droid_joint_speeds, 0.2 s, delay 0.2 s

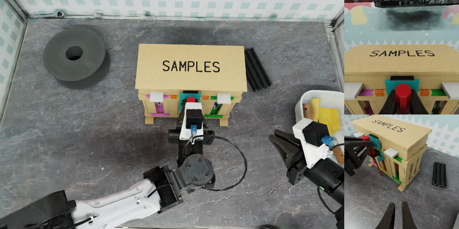R joints -6 42 32 -23 -40 -23, 258 -225 204, 71 57 -41, 63 -78 1, 12. L joints -64 109 56 48 -63 -4, 336 -33 190, 100 0 -5, 0 -100 0, 18. Camera 122 1 729, 33 2 -94, 3 -100 -1

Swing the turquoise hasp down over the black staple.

[0.00, 0.00, 0.00, 0.00, 0.00, 0.00, 0.86, -0.04, -0.03, -0.03, -0.01, -0.03, -0.01, 0.54]
